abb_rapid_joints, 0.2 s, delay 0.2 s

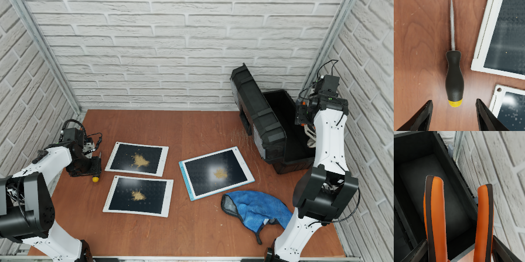R joints -18 107 112 -58 8 -9, 452 -477 262, 53 -32 -79, -27 -94 20, 70. L joints 11 95 62 -42 0 5, 337 365 62, 25 4 -97, 10 -99 -1, 54. Camera -122 -52 885, 63 0 -77, 0 -100 1
T_ROB_R: MoveAbsJ [-18.3,106.7,112.4,-57.8,7.9,-9.1], vmax, fine, tool0;
T_ROB_R: g_MoveTo 70.0;
T_ROB_L: MoveAbsJ [11.3,95.0,61.6,-41.9,0.4,4.7], vmax, fine, tool0;
T_ROB_L: g_MoveTo 53.9;

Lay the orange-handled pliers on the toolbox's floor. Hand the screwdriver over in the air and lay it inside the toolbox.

T_ROB_R: MoveAbsJ [-15.1,121.6,134.8,-63.6,3.8,-11.8], vmax, fine, tool0;
T_ROB_R: g_MoveTo 29.0;
T_ROB_L: MoveAbsJ [11.2,97.5,60.8,-38.2,0.9,5.6], vmax, fine, tool0;
T_ROB_L: g_MoveTo 54.0;
